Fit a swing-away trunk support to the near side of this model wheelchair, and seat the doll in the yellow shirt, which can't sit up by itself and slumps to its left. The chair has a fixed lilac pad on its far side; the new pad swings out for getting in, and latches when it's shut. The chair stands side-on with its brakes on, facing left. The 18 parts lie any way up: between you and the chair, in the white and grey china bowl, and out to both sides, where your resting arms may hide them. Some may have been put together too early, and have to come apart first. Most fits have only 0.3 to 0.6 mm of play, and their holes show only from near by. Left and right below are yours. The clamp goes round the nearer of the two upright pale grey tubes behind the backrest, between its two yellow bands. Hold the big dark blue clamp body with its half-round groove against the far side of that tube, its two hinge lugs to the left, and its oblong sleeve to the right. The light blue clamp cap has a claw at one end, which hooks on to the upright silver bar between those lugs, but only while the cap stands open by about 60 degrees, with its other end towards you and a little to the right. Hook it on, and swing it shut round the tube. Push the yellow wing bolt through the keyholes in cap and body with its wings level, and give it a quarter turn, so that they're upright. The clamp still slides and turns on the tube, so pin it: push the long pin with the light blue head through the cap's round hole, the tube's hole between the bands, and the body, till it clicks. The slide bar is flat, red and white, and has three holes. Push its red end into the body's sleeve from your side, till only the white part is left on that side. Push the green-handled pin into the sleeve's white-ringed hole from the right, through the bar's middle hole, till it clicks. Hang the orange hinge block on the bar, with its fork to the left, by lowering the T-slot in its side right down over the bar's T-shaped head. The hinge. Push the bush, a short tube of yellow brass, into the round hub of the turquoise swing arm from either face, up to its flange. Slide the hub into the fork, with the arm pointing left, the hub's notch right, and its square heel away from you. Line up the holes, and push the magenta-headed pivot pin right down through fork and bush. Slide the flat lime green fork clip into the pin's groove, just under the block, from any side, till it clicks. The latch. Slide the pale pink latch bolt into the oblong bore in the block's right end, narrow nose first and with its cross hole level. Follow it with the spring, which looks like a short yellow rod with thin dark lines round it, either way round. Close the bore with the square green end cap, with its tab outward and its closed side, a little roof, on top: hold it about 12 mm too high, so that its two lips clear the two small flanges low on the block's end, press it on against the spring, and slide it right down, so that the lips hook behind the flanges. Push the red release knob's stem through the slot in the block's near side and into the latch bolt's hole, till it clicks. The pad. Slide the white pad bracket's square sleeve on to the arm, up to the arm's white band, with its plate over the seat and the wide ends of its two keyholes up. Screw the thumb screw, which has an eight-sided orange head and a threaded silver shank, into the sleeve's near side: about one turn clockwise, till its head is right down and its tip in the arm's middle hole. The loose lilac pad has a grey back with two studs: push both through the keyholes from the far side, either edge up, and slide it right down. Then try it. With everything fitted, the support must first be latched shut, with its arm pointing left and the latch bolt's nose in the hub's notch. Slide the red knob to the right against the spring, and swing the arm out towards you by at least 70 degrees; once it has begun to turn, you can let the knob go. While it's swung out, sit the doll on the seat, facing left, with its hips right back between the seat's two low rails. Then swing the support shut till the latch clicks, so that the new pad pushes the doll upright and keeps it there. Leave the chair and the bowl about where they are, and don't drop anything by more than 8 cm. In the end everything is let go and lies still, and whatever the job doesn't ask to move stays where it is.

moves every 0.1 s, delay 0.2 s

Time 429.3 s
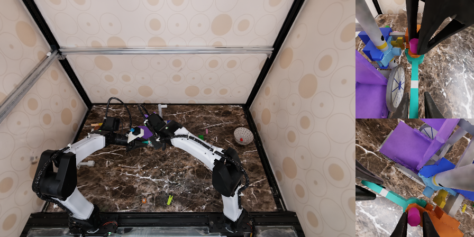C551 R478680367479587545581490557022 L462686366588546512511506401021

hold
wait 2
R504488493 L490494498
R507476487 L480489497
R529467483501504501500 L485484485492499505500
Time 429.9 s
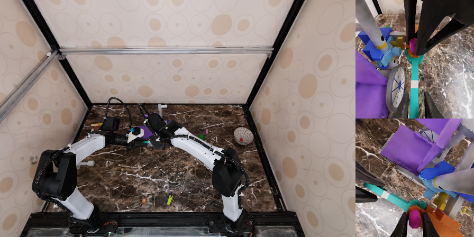C551 R478679368478587545581491557022 L462686366588546512511506401021

R548459481504508503500 L497483471484498509500
R573464484506514505500 L522493454472494516505
R588477491507518506500 L539507444462489523505
R594491501507521505500 L545523443456483528505
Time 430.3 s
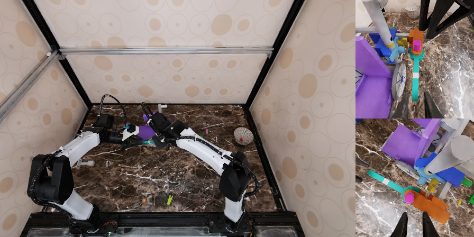C551 R488670362477585548584492554022 L459678362585551512513500401023

R590496506508520506500 L540532450454476533500
R585495505509519507500 L532537455457469537500
R584494502510517508500 L530539457461465540500
R579494495511515507500 L526544454467461543500
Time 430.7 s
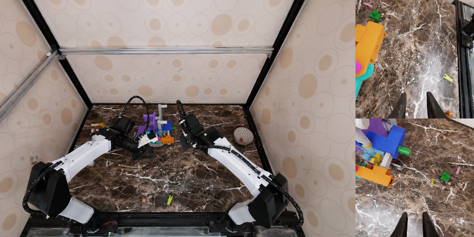C551 R517669362485582556594494535021 L476681345571570496522471407028

R574496491511514506500 L523545451473459546500
R563499487511511504500 L517542451483458546500
R555501485510510503500 L512538454491458544500
R543503485509507502500 L504535460500460539500
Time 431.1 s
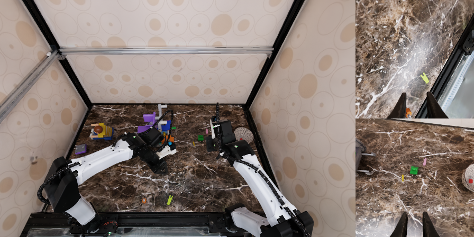C551 R546668360494575566599498511021 L490689327543589486558460428028

R536503486509506501500 L499532465506462535500
R525503490507504500500 L494534478509469528500
R518503492506502500500 L492536488510476521500
R508501497504500500500 L489535499508483515500
